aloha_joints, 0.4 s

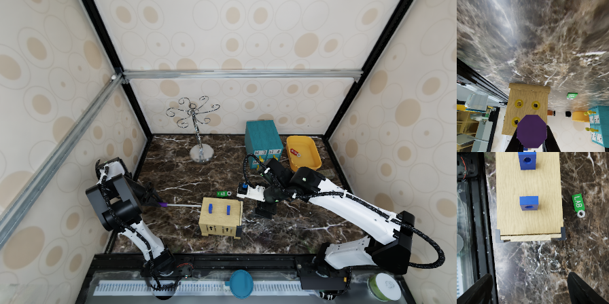R joints 52 79 77 -63 -14 -27, 163 -28 222, 5 49 -87, 99 -13 -1, 73. L joints 34 105 75 -91 27 -46, 219 365 118, -12 -64 -76, 99 -6 -10, 17. Camera -137 68 883, 65 0 -76, 0 -100 1
[0.598, 1.838, 1.301, -1.583, 0.470, -0.806, 0.19, 0.910, 1.375, 1.342, -1.091, -0.251, -0.473, 0.79]

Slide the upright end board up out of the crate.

[0.598, 1.838, 1.301, -1.583, 0.470, -0.806, 0.00, 0.958, 1.469, 1.341, -1.000, -0.237, -0.456, 0.79]
